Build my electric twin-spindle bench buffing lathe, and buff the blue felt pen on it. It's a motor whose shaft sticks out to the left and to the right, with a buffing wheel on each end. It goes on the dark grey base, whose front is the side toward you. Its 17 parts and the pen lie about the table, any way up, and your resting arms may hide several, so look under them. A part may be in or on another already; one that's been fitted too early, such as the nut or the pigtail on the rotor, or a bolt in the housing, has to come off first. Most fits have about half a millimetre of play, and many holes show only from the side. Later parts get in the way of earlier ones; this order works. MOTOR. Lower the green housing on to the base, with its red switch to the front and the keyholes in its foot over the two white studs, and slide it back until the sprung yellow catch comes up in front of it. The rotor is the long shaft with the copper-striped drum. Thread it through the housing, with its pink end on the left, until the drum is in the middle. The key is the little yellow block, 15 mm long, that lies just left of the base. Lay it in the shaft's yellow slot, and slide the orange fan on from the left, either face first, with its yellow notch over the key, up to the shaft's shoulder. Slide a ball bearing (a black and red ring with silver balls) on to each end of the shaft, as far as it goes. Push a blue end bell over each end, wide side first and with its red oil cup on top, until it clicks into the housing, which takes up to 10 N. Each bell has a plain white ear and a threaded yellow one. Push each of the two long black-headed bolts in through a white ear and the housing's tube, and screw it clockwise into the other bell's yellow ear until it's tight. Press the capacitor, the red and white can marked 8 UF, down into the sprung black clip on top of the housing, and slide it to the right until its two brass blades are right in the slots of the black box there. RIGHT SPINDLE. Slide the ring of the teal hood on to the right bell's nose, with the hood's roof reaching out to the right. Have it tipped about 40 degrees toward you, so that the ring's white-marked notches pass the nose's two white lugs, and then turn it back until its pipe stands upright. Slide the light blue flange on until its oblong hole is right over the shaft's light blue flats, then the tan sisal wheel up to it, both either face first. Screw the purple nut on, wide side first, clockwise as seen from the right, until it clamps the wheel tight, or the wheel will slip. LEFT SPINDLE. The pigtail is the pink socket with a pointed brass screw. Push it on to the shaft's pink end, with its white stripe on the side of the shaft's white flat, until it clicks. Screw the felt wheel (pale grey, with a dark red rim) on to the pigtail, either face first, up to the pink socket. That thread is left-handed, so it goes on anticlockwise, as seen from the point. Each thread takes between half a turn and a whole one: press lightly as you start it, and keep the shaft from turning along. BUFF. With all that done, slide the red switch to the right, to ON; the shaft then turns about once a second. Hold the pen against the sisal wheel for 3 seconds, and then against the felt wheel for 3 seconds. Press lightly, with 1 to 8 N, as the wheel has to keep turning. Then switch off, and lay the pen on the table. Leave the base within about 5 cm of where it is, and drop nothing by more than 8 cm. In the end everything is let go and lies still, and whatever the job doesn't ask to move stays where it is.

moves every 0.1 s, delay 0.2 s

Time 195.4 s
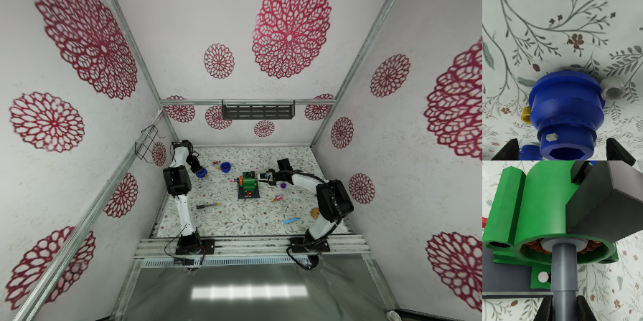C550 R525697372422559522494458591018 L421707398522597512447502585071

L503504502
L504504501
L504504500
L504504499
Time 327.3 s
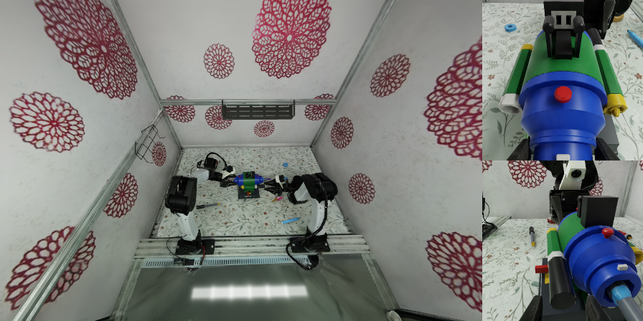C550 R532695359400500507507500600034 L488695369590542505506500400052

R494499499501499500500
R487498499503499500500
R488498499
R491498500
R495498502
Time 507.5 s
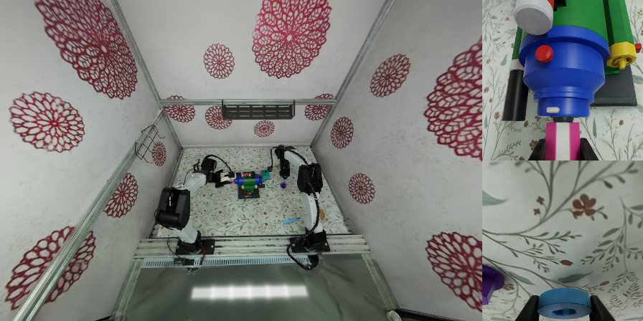C550 R575713391520598498520498598039 L479696368569568527507530405026

R495477497519487533490
R491476503524485535490
R485477505527482535490
R481477507529480534490
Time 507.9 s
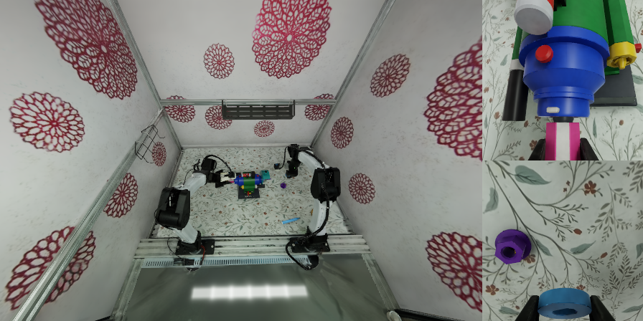C550 R578704385490599512516490598039 L479696368569568527507530405026

R477478507532478532490
R475478506533477530490
R475478505535476528490
R475476505537476527490
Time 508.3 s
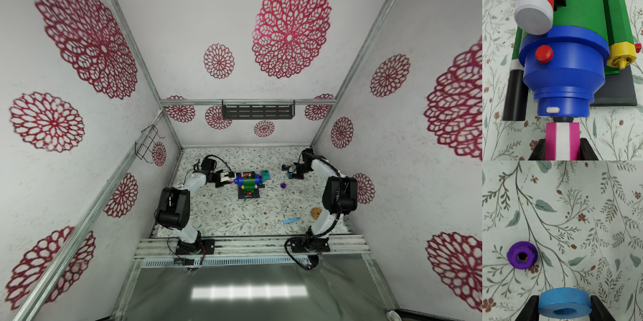C550 R575699381458586530508470595039 L479696368569568527507530405026

R476476504539475525490
R476476502540475523490
R474476501541474521490
R474477499542474520490
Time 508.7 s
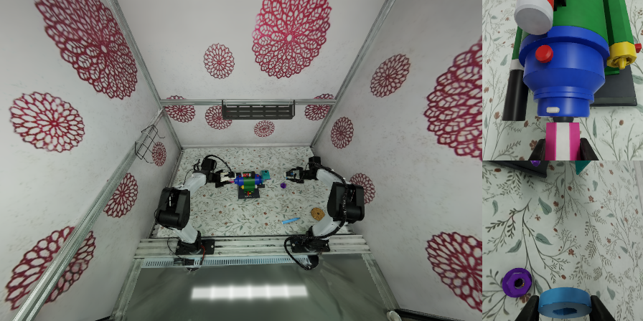C550 R570697378433562541500445583039 L479696368569568527507530405026

R471479497542474518490
R469482495542474517490
R467490493539474515490
R466498491537475513490
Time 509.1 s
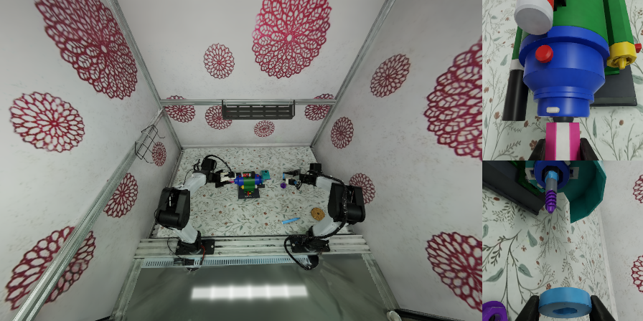C550 R563693376416534543497419559039 L479696368569568527507530405026

R467501492531478510490
R472500494527482508490
R473498495521486506490
R471500492516488505490
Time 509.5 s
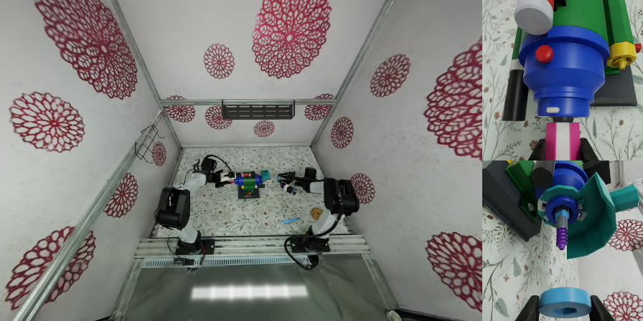C550 R554695374406515532497406534039 L479696368569568527507530405026

R477500492510491504490
R487500494505494503490
R496501497503497502490
R498504498
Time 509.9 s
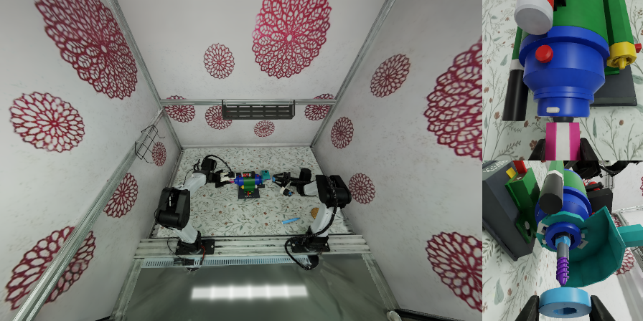C550 R547694372404508526498402521039 L479696368569568527507530405026

R498506497
R498507497
R498507497
R499505498
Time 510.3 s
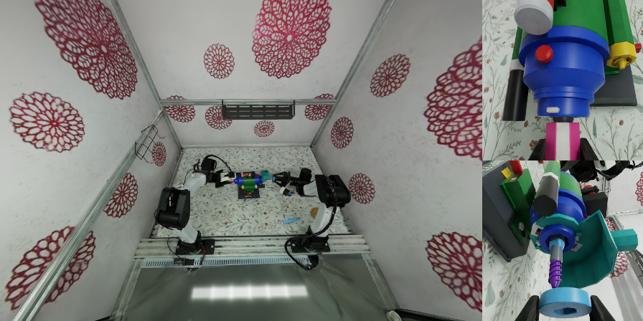C550 R546694372403506525499402519039 L479696368569568527507530405026

R499502499
hold
hold
hold
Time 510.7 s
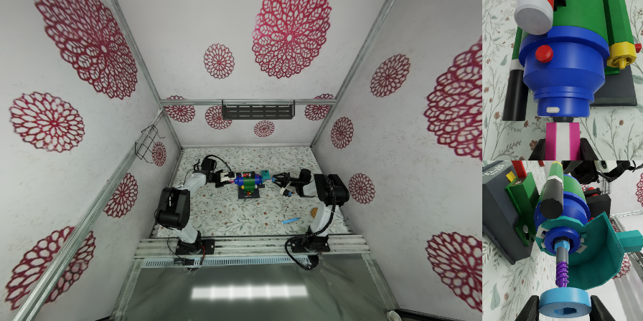C550 R546695372403506524499402520039 L479696368569568527507530405026

R496501501
R493502503499501500490
R490501503
R491500504
R492499504
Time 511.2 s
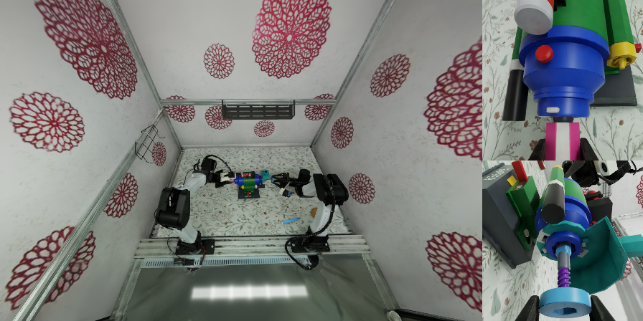C550 R544695371403506522499402521039 L479696368569568527507530405026

R491500502500502499490
R493501502
R494501502
R494501501
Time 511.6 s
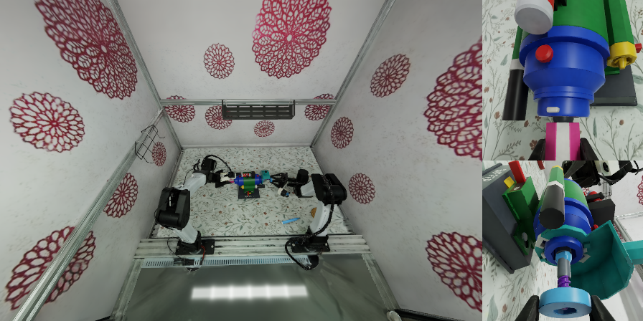C550 R543695371403506523499402521039 L479696368569568527507530405026

R495501501
R495501501
R494501501
R496500501
hold
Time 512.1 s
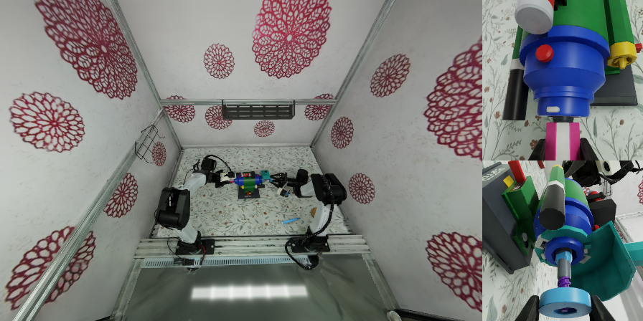C550 R541695371403506523498402521039 L479696368569568527508530405026

R503500501
R503500501
R503500501
R503500501
R502500501
hold
R495499501500501500490
R489499502500502501490
R484499502
R479499501
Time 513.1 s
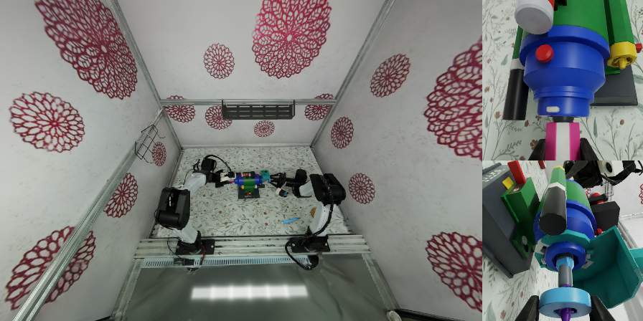C550 R540695372403507523498402521039 L479696368569568527508531405026

R480499501
R481499501
R484499500502501500490
R486499500
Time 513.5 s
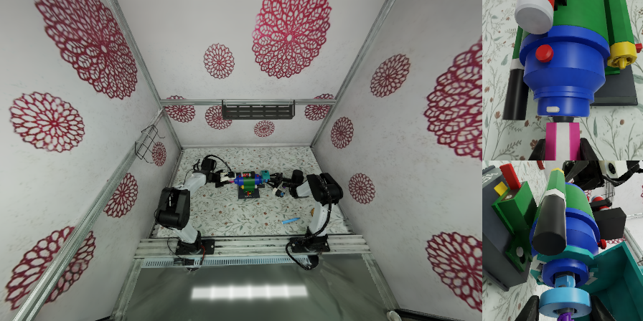C550 R534695371403507523498402522039 L479696368569568527508531405026

R490499500
R493499500
R495499500
R496499500
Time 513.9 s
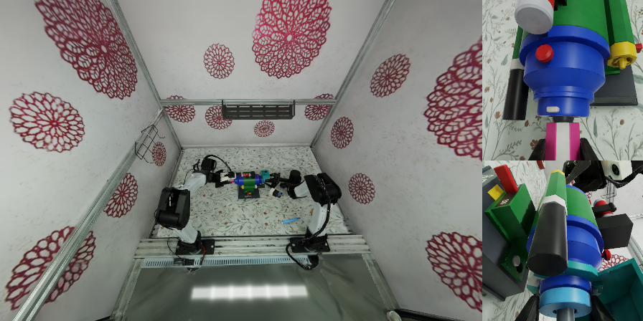C550 R531695371403507524498402521039 L479696368569568527508531405026

R496499500
R496499500
R496499500
R496500499
R497499499
R497499499
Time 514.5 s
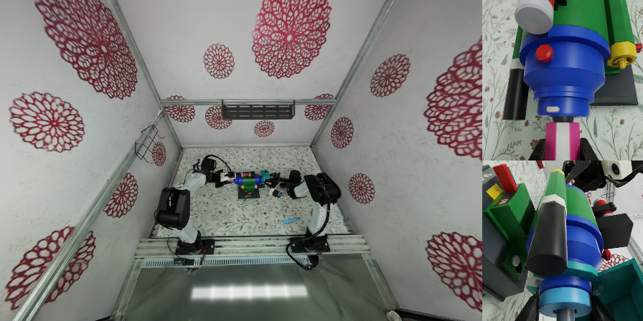C550 R531695371403507525498402521039 L479696368569568527508531405026

R497500499
R497500499
R497500499
R499500500 L500500500500500500540
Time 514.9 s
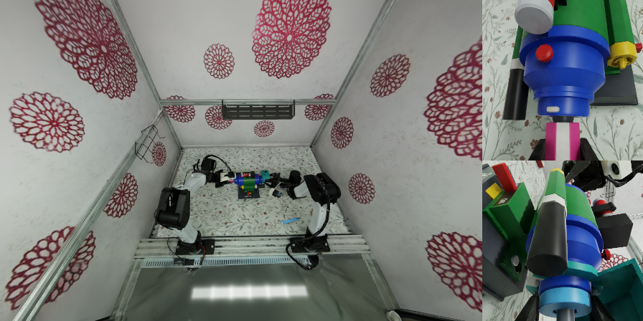C550 R531695371403506525499402520039 L479696368569568527508531405026

R502500502500501500490 L500500500500500500540
R502500502 L501501498500501500540
R502500502 L501501497500502500527
R501500501 L495497494499502501522
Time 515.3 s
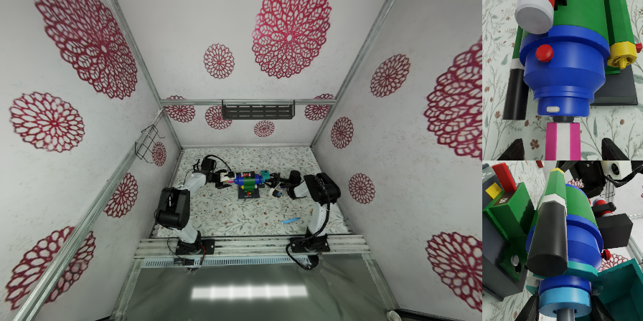C550 R531695371403506525499402520039 L479696368569568527508530405068

L489494491499502501509
R501500501 L477489488499501504500
L466482488499500506500
L455486489498499512500
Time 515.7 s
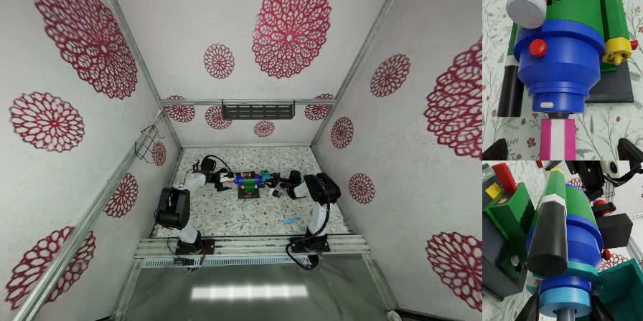C550 R531695371403506525499402520039 L476696367567569526507528404090

L448493490496498517500
L434506490491495525500
L423514487487493530500
L414518486485492533500
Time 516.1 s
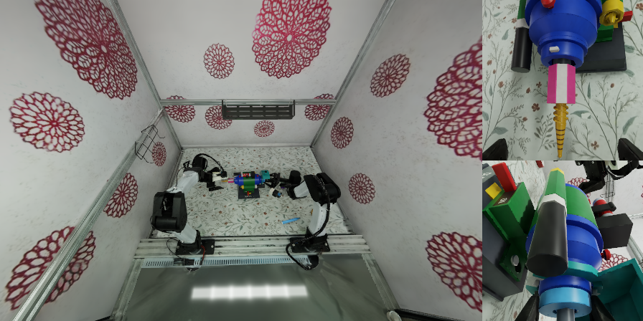C550 R531695371403506525499402520039 L461693366558577527509527404090

L410523484482492534500
L409525482480491535500
L408523482480491535500
L409520482481492535500
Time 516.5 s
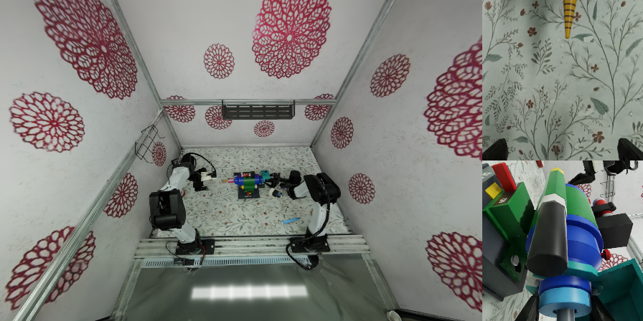C550 R531695371403506525499402520039 L435698364529593522515518403090

L408517483481492534500
L415516484482492531500
L421515485483492528500
L439511487485495522500
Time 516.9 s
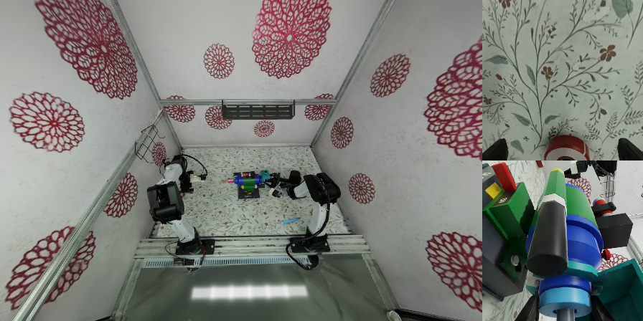C550 R531695371403506525499402520039 L409705362498600508523509403090

L452508490488496517500
L470502493492499512500
L481499494494500508500
L489498495495501505500
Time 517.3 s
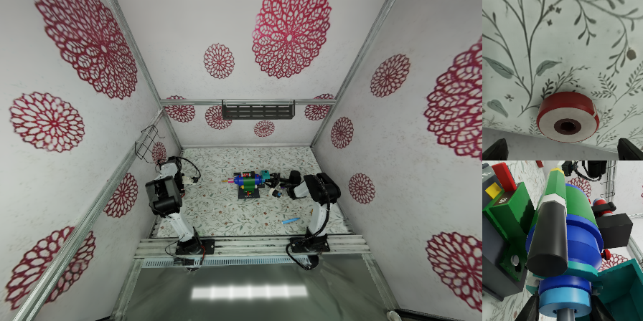C550 R531695371403506525499402520039 L394709359482598497528503404090

L492498496496501504500
L493499496496501503500
L493499496496501503500
L494499496496501502500
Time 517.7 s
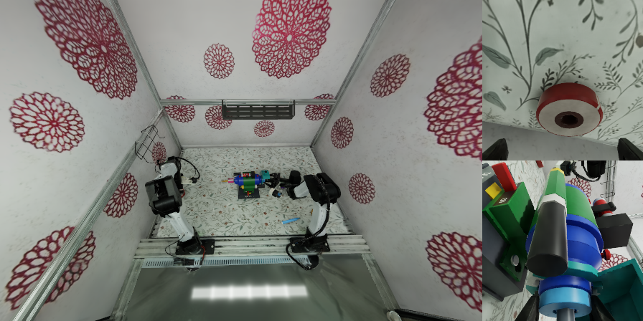C550 R531695371403506525499402520039 L393708359479598497528503404090

L497500496497501501500
L499500496
L501501496
L501501497
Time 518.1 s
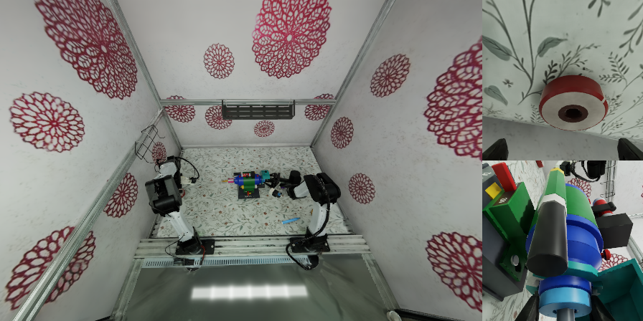C550 R531695371403506525499402520039 L391708359477597495527502404090

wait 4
L506502500
L511504500
L509511499
L505518498
L500524498
